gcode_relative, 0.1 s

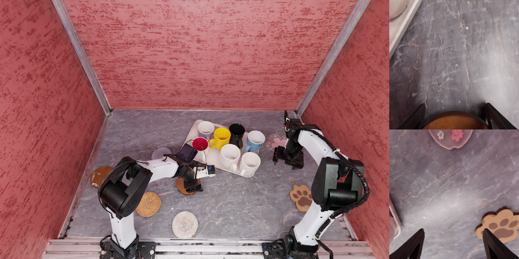R 332 -349 85, -1 -8 -100, -36 -93 7, 75. L 281 33 14, 6 -51 -86, -100 -9 -1, 76. Camera -119 62 883, 63 0 -77, 0 -100 1

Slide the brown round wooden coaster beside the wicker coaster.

T1 G91 G1 X0.0 Y0.0 Z0.0 A0.0 B0.0 C0.0 S74.6
T2 G91 G1 X5.3 Y21.1 Z-0.3 A-0.2 B0.3 C1.5 S74.6
